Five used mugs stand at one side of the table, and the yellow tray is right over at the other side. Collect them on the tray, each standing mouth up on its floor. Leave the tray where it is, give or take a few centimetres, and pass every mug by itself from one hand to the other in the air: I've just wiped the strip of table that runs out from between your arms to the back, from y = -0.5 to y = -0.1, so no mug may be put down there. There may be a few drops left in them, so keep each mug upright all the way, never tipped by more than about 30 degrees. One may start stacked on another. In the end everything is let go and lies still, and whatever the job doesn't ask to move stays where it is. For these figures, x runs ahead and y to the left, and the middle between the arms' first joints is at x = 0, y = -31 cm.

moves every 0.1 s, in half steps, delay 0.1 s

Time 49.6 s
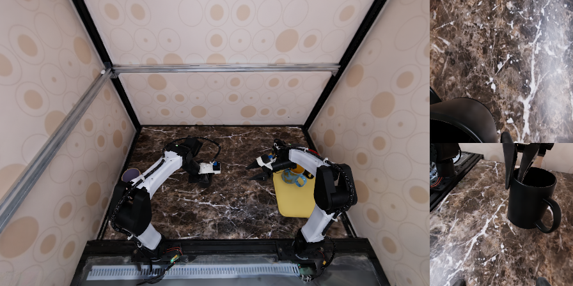C550 R537679354406528478475492596050 L498687344550586492489498401012

R480504483480490498500 L564456422499540483490
R492504480478494495500 L549456447501528484490
R498504480478496495500 L530460468501516485490
R501504479478498495500 L516464478498510487490
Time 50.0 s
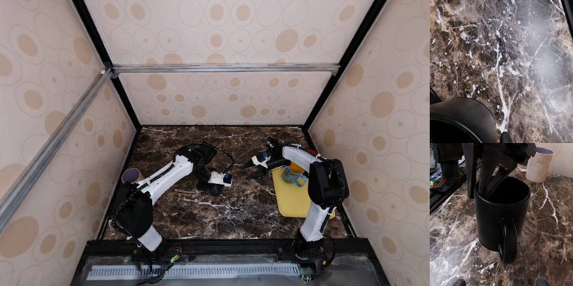C550 R535679355407527475472491596050 L506685336549586485472499404012

R501504477478498495500 L508468482496506486490
R501504477478498495500 L508470484496506488490
R501504477478498495500 L508472484496506488490
R501504479478498495500 L508472484496504488490
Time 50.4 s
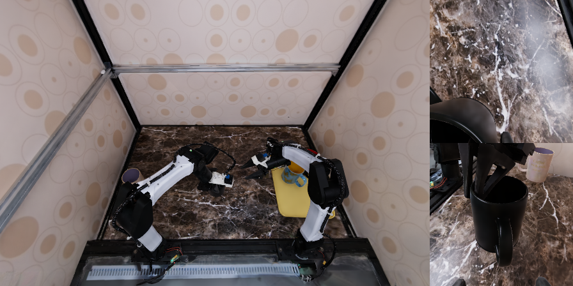C550 R535679354407527475472493596050 L506684335550585484471499404012

R500504481482498496500 L507476485497504489490
R501500485487498496500 L504480489497502491490
R501498490492498497500 L503482492501502492490
R502498494 L501484496502500494490
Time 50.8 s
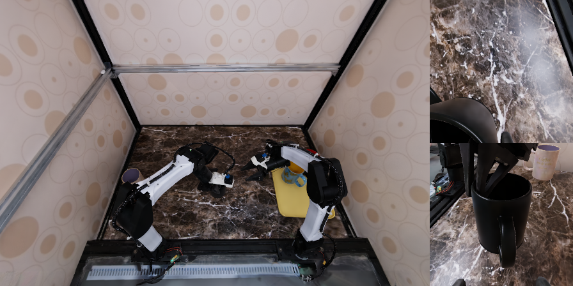C550 R535680352408527472471500596050 L507683334552583481469497405012

L501488498
L500494500
hold
hold
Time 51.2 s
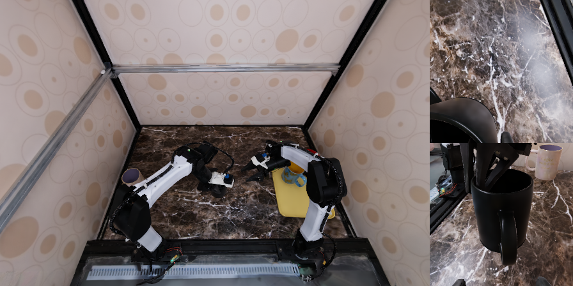C550 R535680352408526471470502596050 L507681333554582482469500405012

L499504502
hold
hold
hold
L497504501
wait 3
R496502507501492490500
R491504510502484480500
R465510516506484481500
R444516509508488484500
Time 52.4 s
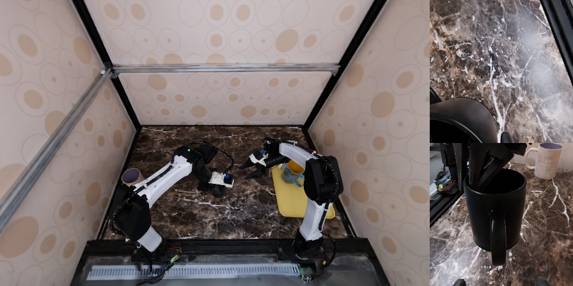C550 R532679355410531468466498594050 L507681333554582482469500405012

R434524495505496491500
R432526496504502495500
R439528488503504497500
R442516483505506497500
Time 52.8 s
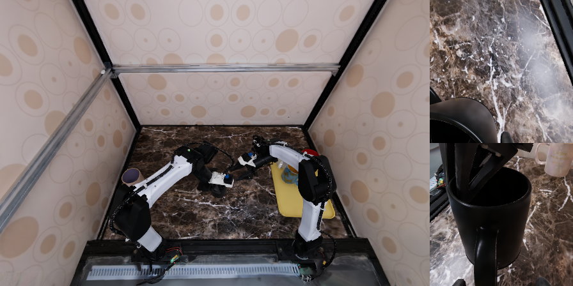C550 R521685352413534463461502592050 L507681333554582482469500405012

R454502480506504500500
R465496478506502500500
R483494488506502500500
R497494491505502497500
